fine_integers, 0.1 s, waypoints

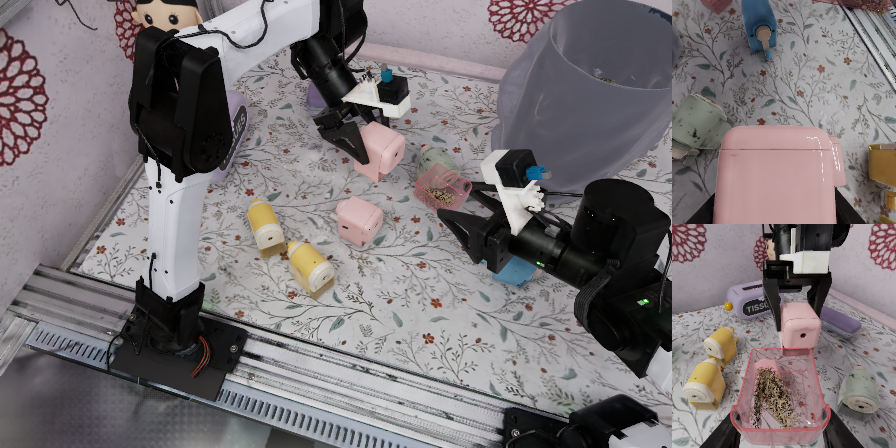R 220 -64 224, 47 84 -28, 87 -48 4, 54. L 330 80 178, -27 -61 -74, -93 37 2, 55. Camera -134 -5 695, 50 16 -85, 28 -96 -2
21991,-6374,22386,-18190,-11048,-14001,5365,32965,7982,17824,13956,-20442,5067,5498

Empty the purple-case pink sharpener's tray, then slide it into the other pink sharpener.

24163,-11444,26698,-18698,-10832,-14482,3364,37337,7531,12014,14107,-20471,5263,3036
